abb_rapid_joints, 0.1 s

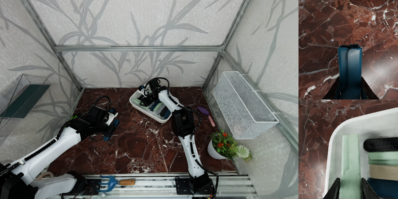R joints 21 143 129 -48 -31 -20, 509 -13 82, 18 63 -75, 78 -55 -28, 31. L joints -24 74 54 -40 3 4, 284 165 125, 42 -24 -87, -49 -87 0, 30. Camera -47 -60 795, 64 0 -77, -1 -100 0
T_ROB_R: MoveAbsJ [21.3,142.7,128.9,-48.2,-31.2,-19.7], vmax, fine, tool0;
T_ROB_R: g_MoveTo 30.6;
T_ROB_L: MoveAbsJ [-24.4,74.0,53.7,-40.1,2.9,3.8], vmax, fine, tool0;
T_ROB_L: g_MoveTo 29.6;

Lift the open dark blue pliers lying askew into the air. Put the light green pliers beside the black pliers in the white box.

T_ROB_R: MoveAbsJ [21.3,143.7,127.9,-45.6,-30.9,-19.6], vmax, fine, tool0;
T_ROB_R: g_MoveTo 25.3;
T_ROB_L: g_MoveTo 22.6;
